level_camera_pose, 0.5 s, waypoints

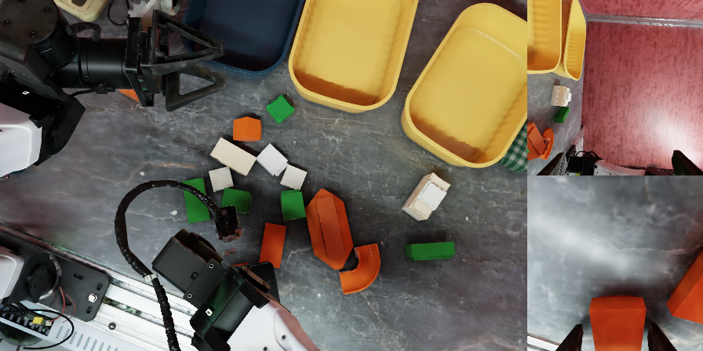R -20 728 -60, 0 100 0, 98 0 19, 48. L -48 531 206, 100 3 -1, 3 -100 9, 81. Camera 743, 2 99 15, 100 -2 0
R495682235500600500598500519048 L488633301600503499503400509081

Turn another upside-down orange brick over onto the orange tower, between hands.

R495682235500600501598500519046 L489627301600500495500400502082
